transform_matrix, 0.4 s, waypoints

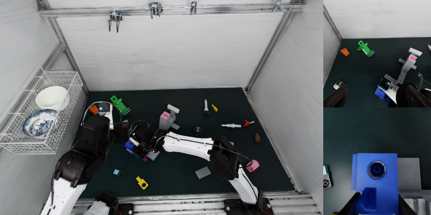R 269 189 81, 31 43 -85, 80 -60 -1, 48. L 251 253 338, 88 -5 -47, -5 -100 0, 89. Camera -129 82 875, 64 -2 -77, -4 -100 -1
right matrix: 0.508 0.803 0.312 0.269 0.677 -0.596 0.432 0.189 0.532 -0.008 -0.847 0.081; gripper: 0.048
left matrix: 0.465 -0.053 0.884 0.251 -0.022 -0.999 -0.049 0.253 0.885 0.004 -0.465 0.338; gripper: 0.089

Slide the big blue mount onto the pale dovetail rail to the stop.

right matrix: 0.501 0.805 0.318 0.279 0.675 -0.594 0.437 0.181 0.541 -0.004 -0.841 0.085; gripper: 0.035
left matrix: 0.466 -0.054 0.883 0.251 -0.022 -0.999 -0.049 0.253 0.885 0.003 -0.466 0.338
